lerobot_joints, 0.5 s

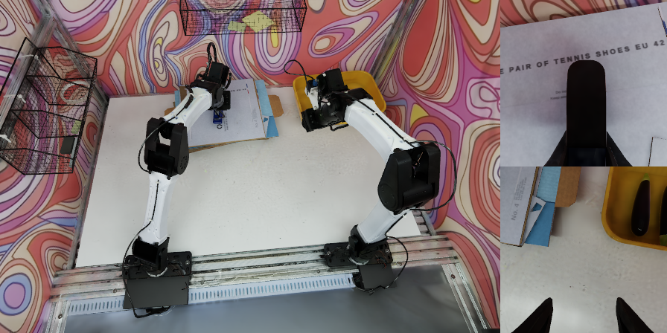R joints 14 94 80 -47 -1 -1, 396 -202 178, 46 13 -88, 26 -96 0, 59. L joints -22 138 122 -41 -11 -15, 569 116 97, 57 -1 -82, -5 -100 -2, 25. Camera -189 39 918, 50 -3 -87, -6 -100 0
{"right_j1.pos": 14.1, "right_j2.pos": 94.3, "right_j3.pos": 80.2, "right_j4.pos": -47.0, "right_j5.pos": -0.8, "right_j6.pos": -1.2, "right_grip.pos": 66, "left_j1.pos": -22.1, "left_j2.pos": 137.8, "left_j3.pos": 122.3, "left_j4.pos": -41.1, "left_j5.pos": -10.9, "left_j6.pos": -14.6, "left_grip.pos": 28}

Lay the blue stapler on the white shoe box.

{"right_j1.pos": 14.1, "right_j2.pos": 94.3, "right_j3.pos": 80.2, "right_j4.pos": -47.0, "right_j5.pos": -0.8, "right_j6.pos": -1.2, "right_grip.pos": 67, "left_j1.pos": -22.1, "left_j2.pos": 139.1, "left_j3.pos": 120.9, "left_j4.pos": -37.2, "left_j5.pos": -11.3, "left_j6.pos": -15.8, "left_grip.pos": 20}
